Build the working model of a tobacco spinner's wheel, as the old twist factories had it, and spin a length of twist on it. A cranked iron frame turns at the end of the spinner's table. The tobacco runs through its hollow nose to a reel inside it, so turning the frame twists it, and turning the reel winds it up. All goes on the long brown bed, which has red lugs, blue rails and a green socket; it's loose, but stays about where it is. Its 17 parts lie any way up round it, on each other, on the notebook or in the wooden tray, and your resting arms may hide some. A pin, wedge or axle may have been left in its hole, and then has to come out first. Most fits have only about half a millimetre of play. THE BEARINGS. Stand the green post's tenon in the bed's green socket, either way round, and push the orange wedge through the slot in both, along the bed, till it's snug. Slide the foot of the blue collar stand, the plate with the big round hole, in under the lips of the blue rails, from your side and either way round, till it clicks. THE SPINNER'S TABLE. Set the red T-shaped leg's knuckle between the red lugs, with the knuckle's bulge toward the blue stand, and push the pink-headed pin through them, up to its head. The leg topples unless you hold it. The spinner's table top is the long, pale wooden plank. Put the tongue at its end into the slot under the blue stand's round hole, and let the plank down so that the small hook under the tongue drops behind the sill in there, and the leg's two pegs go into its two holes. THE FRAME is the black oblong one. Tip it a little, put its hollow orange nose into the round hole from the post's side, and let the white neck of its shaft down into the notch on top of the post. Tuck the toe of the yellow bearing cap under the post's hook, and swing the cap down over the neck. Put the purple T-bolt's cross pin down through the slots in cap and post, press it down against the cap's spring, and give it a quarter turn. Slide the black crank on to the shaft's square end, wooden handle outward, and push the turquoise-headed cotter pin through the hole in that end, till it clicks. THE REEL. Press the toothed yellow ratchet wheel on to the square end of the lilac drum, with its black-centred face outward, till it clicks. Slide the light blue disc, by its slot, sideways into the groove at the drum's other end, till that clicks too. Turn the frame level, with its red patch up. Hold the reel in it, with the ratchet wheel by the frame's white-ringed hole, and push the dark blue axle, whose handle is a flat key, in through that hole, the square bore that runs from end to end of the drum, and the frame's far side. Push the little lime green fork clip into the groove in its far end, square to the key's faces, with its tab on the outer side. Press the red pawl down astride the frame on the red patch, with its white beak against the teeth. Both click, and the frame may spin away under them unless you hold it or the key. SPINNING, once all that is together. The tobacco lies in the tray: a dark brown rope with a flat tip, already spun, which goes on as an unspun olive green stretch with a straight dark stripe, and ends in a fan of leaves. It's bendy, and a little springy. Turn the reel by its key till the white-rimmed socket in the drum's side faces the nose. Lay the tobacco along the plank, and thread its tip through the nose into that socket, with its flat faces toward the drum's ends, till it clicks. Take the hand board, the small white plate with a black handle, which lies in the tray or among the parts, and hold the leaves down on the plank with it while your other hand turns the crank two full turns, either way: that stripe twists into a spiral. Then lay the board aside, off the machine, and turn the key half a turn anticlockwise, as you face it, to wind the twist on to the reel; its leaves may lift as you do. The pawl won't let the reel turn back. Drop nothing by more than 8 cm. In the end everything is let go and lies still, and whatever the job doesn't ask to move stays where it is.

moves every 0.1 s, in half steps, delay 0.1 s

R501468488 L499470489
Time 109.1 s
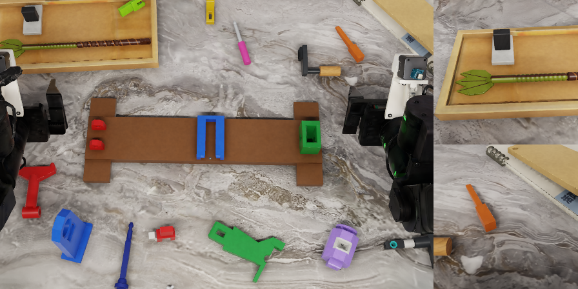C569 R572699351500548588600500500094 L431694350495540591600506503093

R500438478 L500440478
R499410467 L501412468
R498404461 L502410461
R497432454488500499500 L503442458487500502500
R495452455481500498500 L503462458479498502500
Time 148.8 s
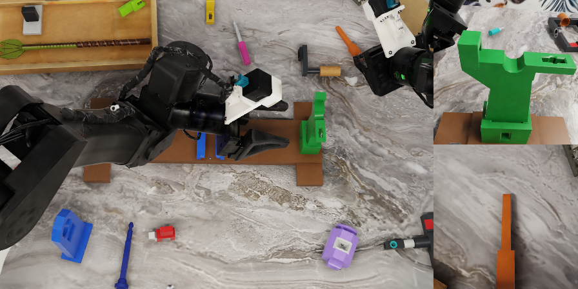C569 R568706369469576557588501547036 L532691332596527497498495400052

R490498528502500499500
R492486529
R493488526
R490496521
R490502521
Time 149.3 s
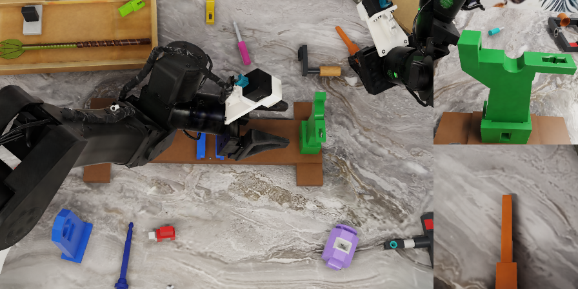C569 R567708372469577557589501546036 L532691332596527497498495400052

R490498521
R492496515
R494496510
R496494509
R496496509
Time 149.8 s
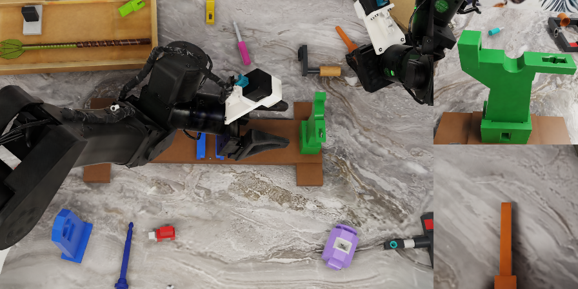C569 R566708373469576558589501546036 L532691332596527497498495400052

R496496506
R497496504
R498496501
R500496500
hold
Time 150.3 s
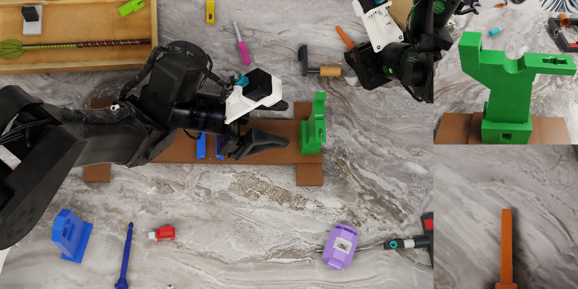C569 R566708374469576558589500547036 L532691332596527497498495400052

hold
hold
R501496502502500499464
R501496502502500499464
R501496502502500499486
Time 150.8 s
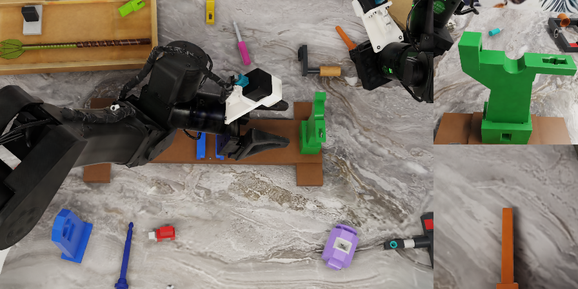C569 R566708374470576557589500546011 L532691332596527497498495400052

R501496502500500500490
R501496502500500500490
R499496503502500499490
hold
hold
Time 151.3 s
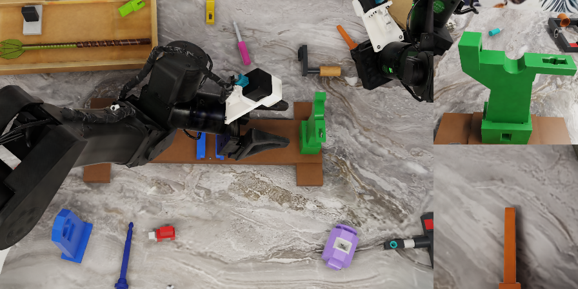C569 R566708374470576557589500546011 L532691332596527497498495400052

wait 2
R499462498 L494488496522500511500
R502428495 L486476494541498524500
R503416467508480498490 L478460493562498533500
R506412445518458495490 L476436488576500535500
R504440412523434493490 L472440485581500539500
R507478382522420491490 L465462484580498547500
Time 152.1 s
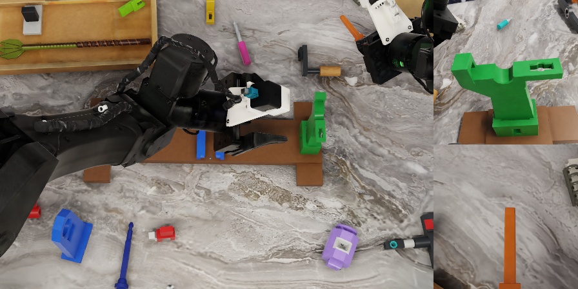C569 R566696371466573559584495555011 L531685331592539507498522403052

R494508379514412493490 L461484486577496550500
R478512392512408496490 L460490487578496552500
R468510415505414504490 L462496492578496552500
R465512428496420509490 L466498495577494550500
R465518441487426514490 L477514498573490550500
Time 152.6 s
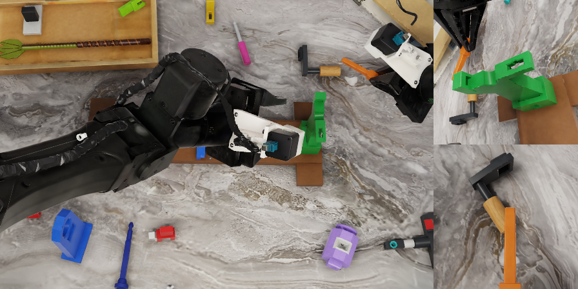C569 R568696355446572543550486586011 L528680328579554529486563423052

R468528438480430513490 L484528499569488550500
R468532429474432515490 L493542504566486549500
R469530422472434515490 L498552510568484548500
R472520429474450515490 L494544514550484535500
R478508435479468515490 L486526516532488522500
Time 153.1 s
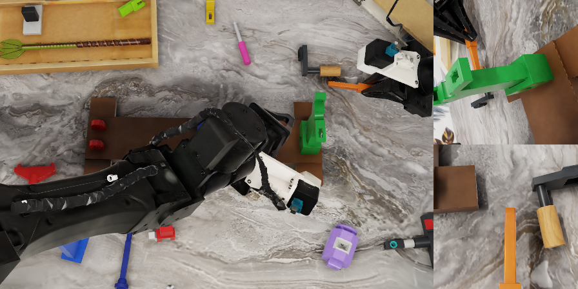C569 R565701353434574514511491599011 L530688324561559553465580451052

R481498433480482515490 L482496518520490508500
R483496437484490513490 L487482518515492499500
R486496433484496513490 L490486512510494497500
R487496426486498512490 L491490509507496496500
R488486429490500512490 L491492505
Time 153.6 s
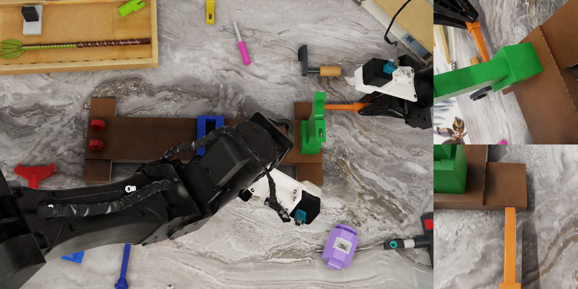C569 R563704345431573502500497600011 L529691326556558560461582458052

R491478439494500510490 L495490503
R494478445496502509490 L497488504
R494482445496502509490 L499486503
R492484454494502510490 L501488502
R492484468496502509490 L500490500
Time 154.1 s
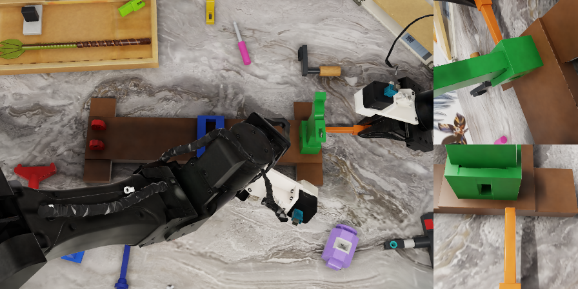C569 R563704336431572501499498600011 L528691326555556561462583459052

R494484479496502509490 L502494499
R493484477494502510490
R493484477494502510490
R493484477494502510490
R494486479493502508490
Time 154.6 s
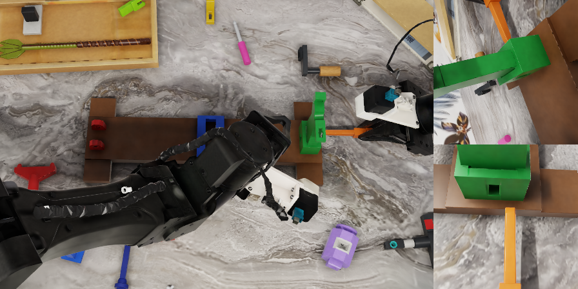C569 R563703335430572502500497600011 L528690326556555562463583459052

R494488483492500506490
R494494488494500505490
R495498491
R498500496
hold
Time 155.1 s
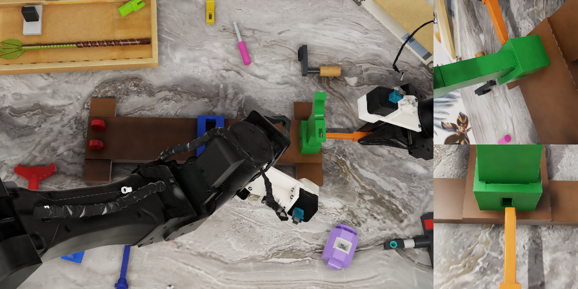C569 R562702332428569500500500600011 L528690326556555562463583459052

hold
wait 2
R497502499497500499505
R493502499493500499500
R493502499493500499500
R496502500495500498500
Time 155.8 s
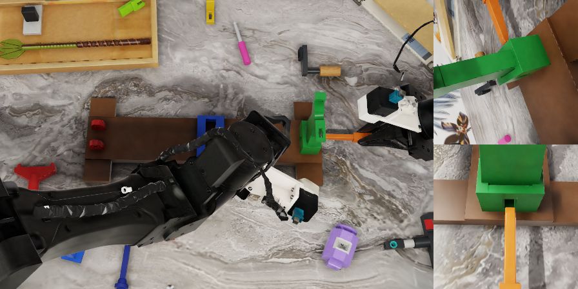C569 R562702332428569499500501600012 L528690326556555562463583459052

R495502503
R493502504
R491502505
R488502504
R491502505
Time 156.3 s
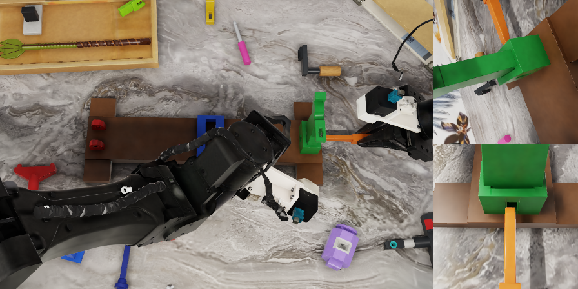C569 R561702332428569499500502600012 L528690326556556562463583459052

R494502505
R496502506
R496502506
R496502506
R498502505
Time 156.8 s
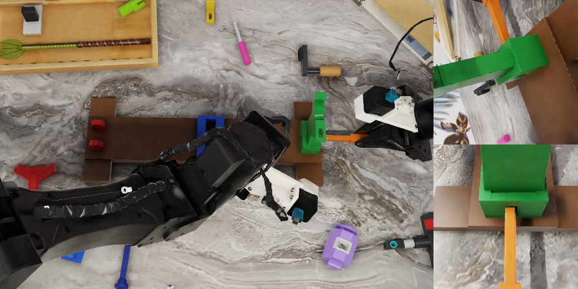C569 R560702331428569498500503600012 L528690326556556562462583459052

R500502504
R500502504
R500502504
hold
hold
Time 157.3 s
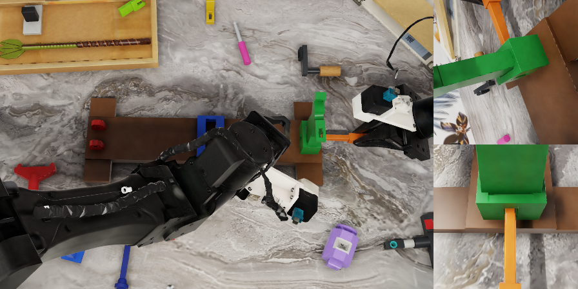C569 R560702332428569498501503600012 L528690326556556562462583459052

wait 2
R496500502
R489500501
R489500501
R485500501
R484498499
R487498500
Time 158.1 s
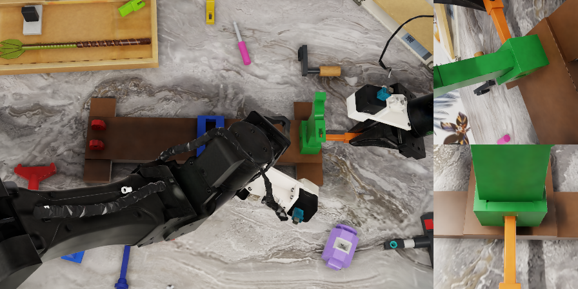C569 R558702332429570497499504600012 L528690326556556562462583459052

R485498501
R484498499
R487496500
R485496501
R482496500
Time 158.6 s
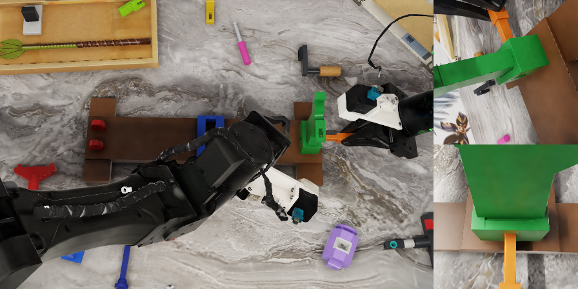C569 R555702332429571497499504600012 L528690326556556562462583459052

R485496501
R482496500
R482498500
R485498501
R482498500
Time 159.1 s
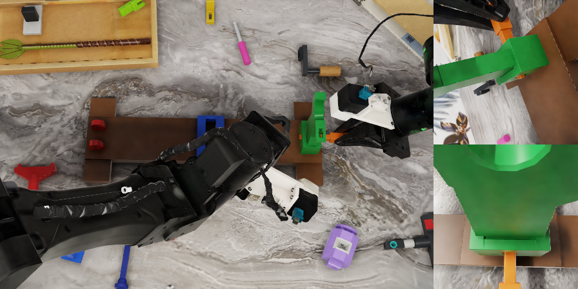C569 R552702332429571497500504600012 L528690326556556562462583459052

R482498500
R482498500
R487498502
R500500500500500500500
hold
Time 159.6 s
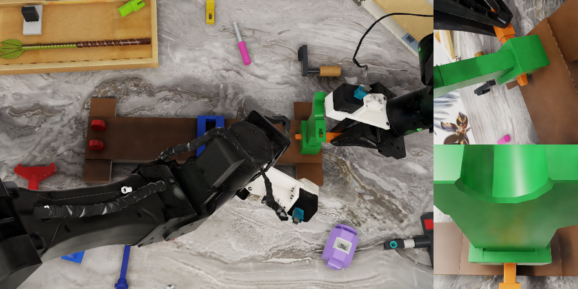C569 R551702332430571497501504600012 L528690326556556562462583459052

hold
hold
R493498499502500504500
R488496499501498506500
R487494500501498506500
R482492500502498508500
R477490498504498512500
R477490498504498512500
R478492500503498510500
R478492500503498510500
R478492500504498512500
R478492500503498510500
R478492500503498510500
R478492500504498512500
R478492500504498512500
R478492500503498510500
R478492500503498510500
R484494499502498508500
R490496498500498504500
R495498498501500502500
R499500498500500500500
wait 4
R499500498500500500518
R499500498500500500518
R499500498500500500512
hold
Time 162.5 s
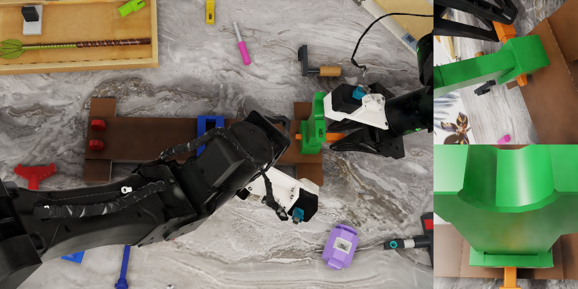C569 R551702332430571497500504600029 L528690326556556562463583459052

hold
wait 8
R513486500 L478498493489484501482
R525474501 L459496485479468499482
R537460501 L438492480470454499490
R542452503 L431478475470446498500
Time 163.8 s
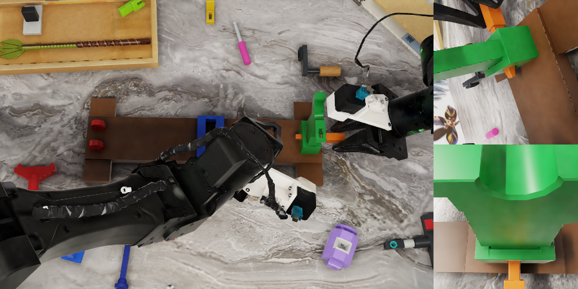C569 R552701332429571497501505600029 L525692326550560562465580451035

R530462501 L428472474469442496500
R515478494499494498500 L424478474467440497500
R504490491497494499500 L417488473466440499500
R502494495497494499500 L412494469464440500500
R504496498 L411492467462440501500
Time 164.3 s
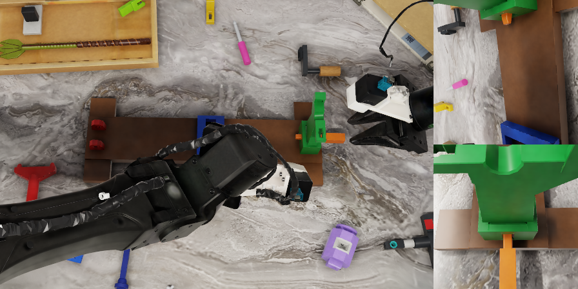C569 R557696332429570498501505600029 L513688322528573562490567426035

R503496501 L412488464464440500500
L410486465464440500500
R501504497 L409488463465440502500
R501506497 L406488465463440503500
R502506499 L406488465462440501500
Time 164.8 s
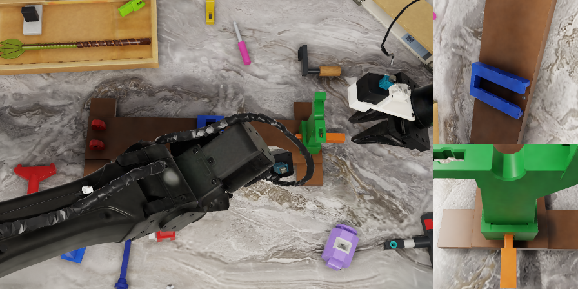C569 R557695332429571497500504600029 L502687317509585552519550415035

R500506500 L407488460461440502500
R500506500 L409488454460440500500
R500506500 L413486453460442500500
R500504500 L410486452460442500500
L412484451460444500500
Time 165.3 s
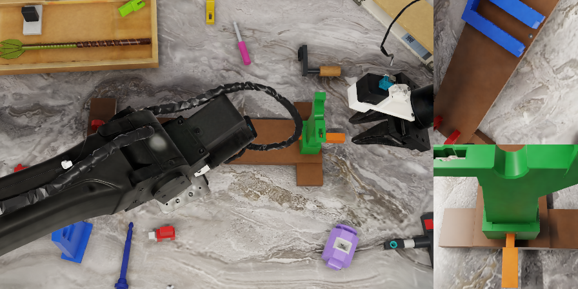C569 R557695332429571496499504600029 L489686314496593535548533418035

L414482447460444500500
L416482446458444501500
L418482445458444501500
L420480445458444501500
L421480442457446500500
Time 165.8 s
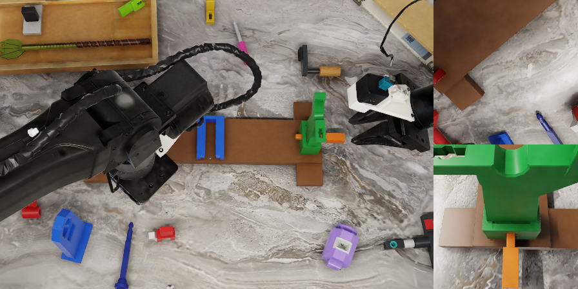C569 R557695332429571496499505600029 L476684311489599512575516436035

L422476441459446499500
L424476440459446499500
L425476437457448500500
L426478435455448500500
L446482442464464500500
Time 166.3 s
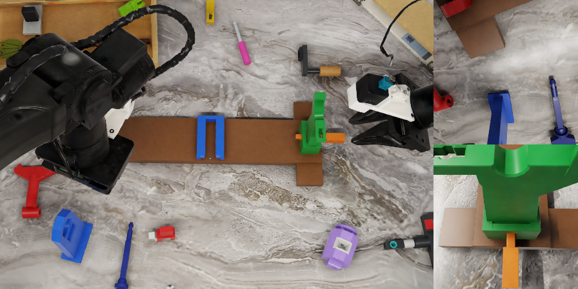C569 R557695332429571496499505600029 L463682307492599488593503464035

L466484448474480502500
L482486453481494503500
L486488455483498502500
L486488460486500503500
L487490462487500502500
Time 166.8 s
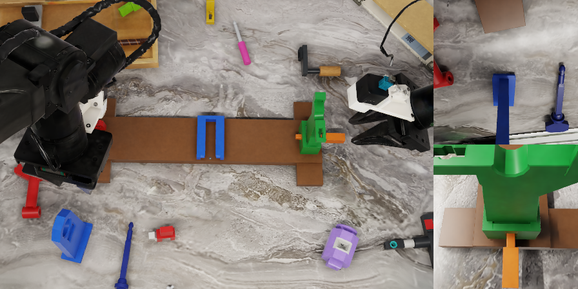C569 R557695332429571496499505600029 L459682305496598479597499476035

L487492466488500504500
L489496474490500503500
L493498486495500503500
L496502493
hold
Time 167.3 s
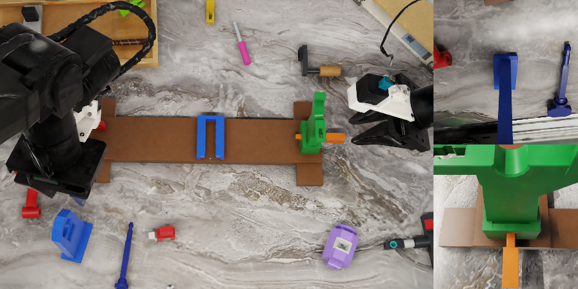C569 R557695332429571496499505600029 L457680300494596474597499477035

hold
hold
hold
L500522496
L498542492
L499544494
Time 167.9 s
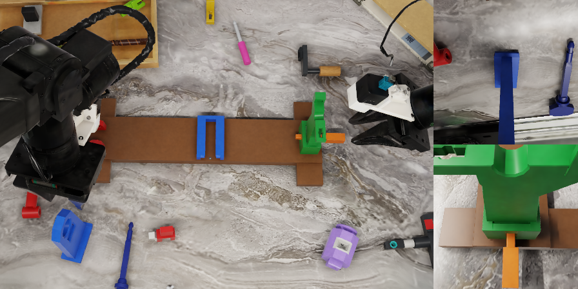C569 R557695332429571496499505600029 L456682299494596473597500476035

L504542503
L509536509507502496500
L508534507507502496500
L509530509507500496500
L507528510507500496500
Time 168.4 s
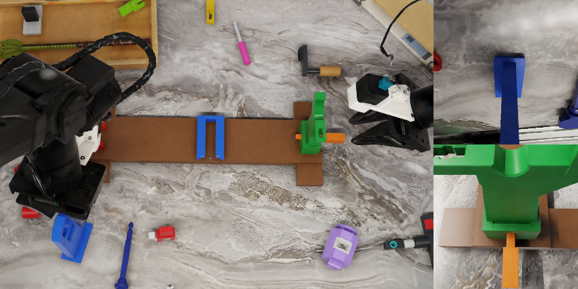C569 R557695332429571496499505600029 L455690296493596472597500475035

L505518511507500496500
L507516510505500497500
L507516510505500497500
L505520506
L505522504
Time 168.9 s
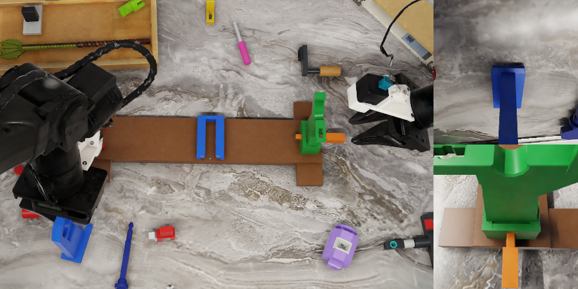C569 R557695332429571496499505600029 L455693296493596473597500475035

L504516507
L505510511
L506506512
L505504511
L505504509
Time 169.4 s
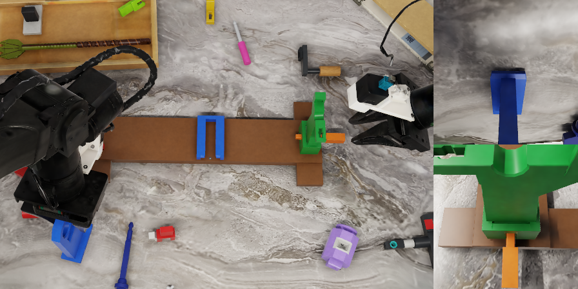C569 R557695332429571496499505600029 L455694295493596473597500475035

L504504507
L503504505
hold
hold
hold
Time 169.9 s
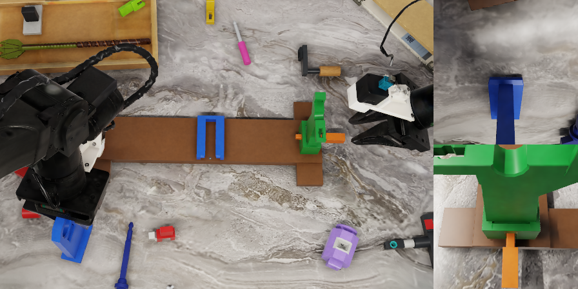C569 R557695332429571496499505600029 L456695296494597475597499475035

hold
L499502498498500501464
L499502498498500501464
L499502498498500501485
L499500498500500500489
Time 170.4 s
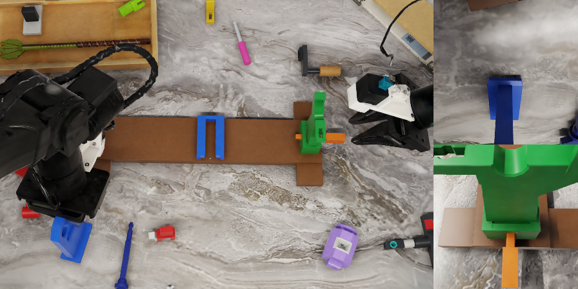C569 R557695332429571496499505600029 L456695296494597475597499476011

L499500498500500500489
L499500498500500500489
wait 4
R500468509495510503500 L501466502
R501436515490520507500 L502430504
R499408521485526510500 L522416534504478500490
R496390518483530515500 L538416561508458498490
R489388505481532516500 L555442580511434499490
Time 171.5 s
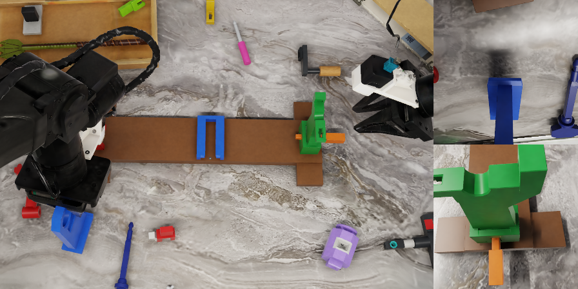C569 R558688337428569500509509599029 L460685302497598479598499482011

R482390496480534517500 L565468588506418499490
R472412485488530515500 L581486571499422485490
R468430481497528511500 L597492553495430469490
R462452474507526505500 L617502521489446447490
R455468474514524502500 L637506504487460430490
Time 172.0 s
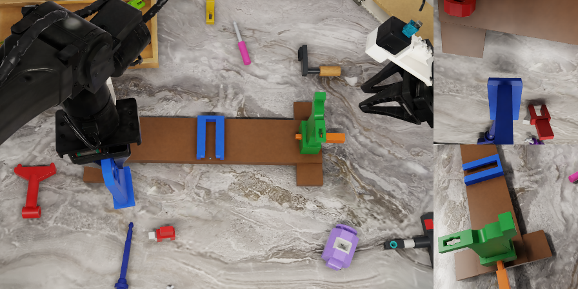C569 R555674335425566509526517595029 L474683314515597481597490524011

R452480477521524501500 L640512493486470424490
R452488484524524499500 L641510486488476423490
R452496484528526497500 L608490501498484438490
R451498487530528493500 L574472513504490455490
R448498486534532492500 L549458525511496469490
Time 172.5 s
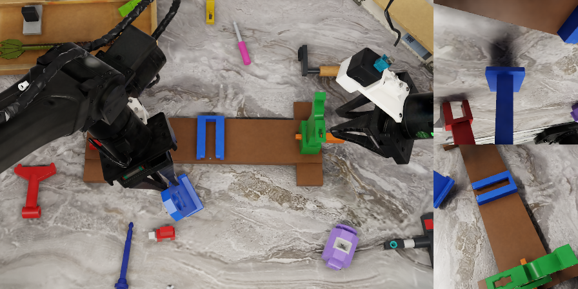C569 R545675325427565521536511593029 L491691309546585474585466540011

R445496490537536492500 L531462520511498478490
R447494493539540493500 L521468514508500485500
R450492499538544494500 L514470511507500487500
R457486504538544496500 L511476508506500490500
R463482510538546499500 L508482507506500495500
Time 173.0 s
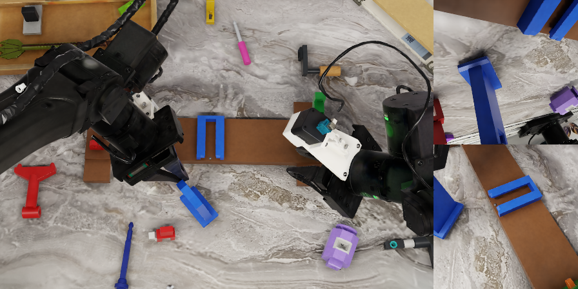C569 R531679313435566538546495588029 L495688311554581477581458541000

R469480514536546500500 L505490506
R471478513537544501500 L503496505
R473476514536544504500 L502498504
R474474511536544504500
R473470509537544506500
